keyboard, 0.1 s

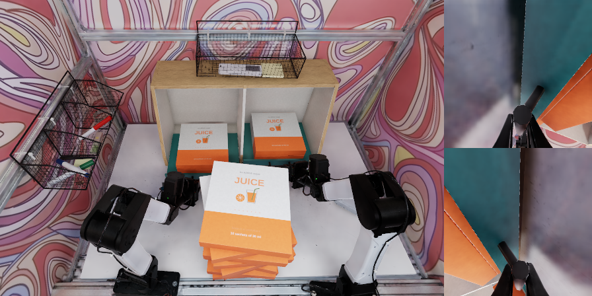R 262 833 569, -41 54 73, 1 80 -59, 13. L -96 831 496, 42 54 73, -1 -80 60, 13. Camera 870, 0 78 63, 100 0 0

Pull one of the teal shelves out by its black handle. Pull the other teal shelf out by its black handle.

R> x13 L> d1 f1 s14 x13
